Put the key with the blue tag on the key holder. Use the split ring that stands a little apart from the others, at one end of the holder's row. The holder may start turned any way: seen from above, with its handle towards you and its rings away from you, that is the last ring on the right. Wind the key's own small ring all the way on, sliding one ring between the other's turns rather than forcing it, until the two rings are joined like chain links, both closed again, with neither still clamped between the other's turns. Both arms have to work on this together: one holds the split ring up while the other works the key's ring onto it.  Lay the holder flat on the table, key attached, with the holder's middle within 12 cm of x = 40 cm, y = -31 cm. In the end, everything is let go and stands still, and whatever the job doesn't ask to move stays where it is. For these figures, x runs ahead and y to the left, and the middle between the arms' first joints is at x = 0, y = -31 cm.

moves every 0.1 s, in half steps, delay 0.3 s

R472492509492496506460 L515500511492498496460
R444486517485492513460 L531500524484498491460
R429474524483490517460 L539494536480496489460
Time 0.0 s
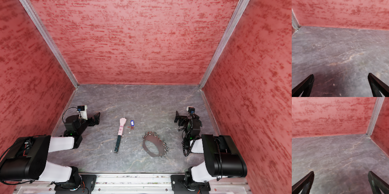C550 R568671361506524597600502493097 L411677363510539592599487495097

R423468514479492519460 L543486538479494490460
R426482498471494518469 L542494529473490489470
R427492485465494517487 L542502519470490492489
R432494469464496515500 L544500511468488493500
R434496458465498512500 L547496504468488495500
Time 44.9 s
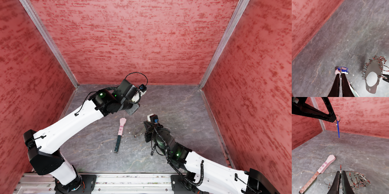C550 R499648331447524581585512551002 L488629349525578558569528433003

R459374480548480562500 L446448433498530528500
R459380462543476563500 L460472435495526525500
R461388447536474560500 L474490440496520519500
R471400447531476552500 L487502453496516515500
R490416461524484542500 L500516468497510509500
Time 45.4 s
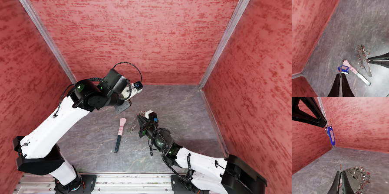C550 R489635333439491578575522562002 L480613339524579556551539423003

R502434474519490531500 L507528478496504508500
R505450482513492523500 L513534484496502505500
R503460483510492518500 L514522493
R501468484507492514500 L512514499
R500470486509492513500 L511508502504496495500
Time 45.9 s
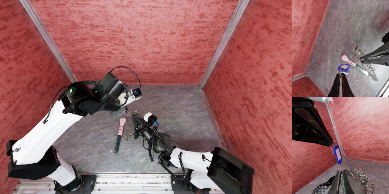C550 R486626328436474572567528569002 L479616332523583551542539418003

R501472487508494512500 L513508501504494495500
R500480490507494510500 L513510501504494495500
R500488493503496505500 L514512503502494496500
R501498497 L511510502502494496500
L509504503502496496500
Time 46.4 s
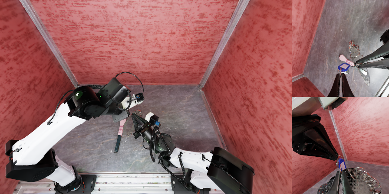C550 R486622326436468570563530572002 L481619330523583551542539418003

R501504502 L507500503503496498500
R501504502 L502498503
L502498503
L502498503
L502498503
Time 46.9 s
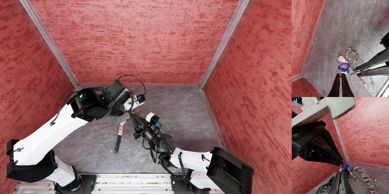C550 R486622326435466568562530573002 L482621330523583551542539418003

hold
hold
hold
hold
hold
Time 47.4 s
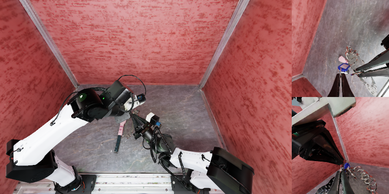C550 R486622326435466569562530573002 L482620331523582552544539419003

hold
hold
hold
hold
hold
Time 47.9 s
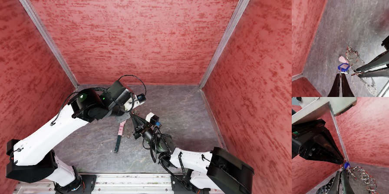C550 R486622326435467569562530573002 L482620331523582553544540419003

hold
L498500494
L498500489
L498502487
L501502487
L503504491
L504504492
L502504496
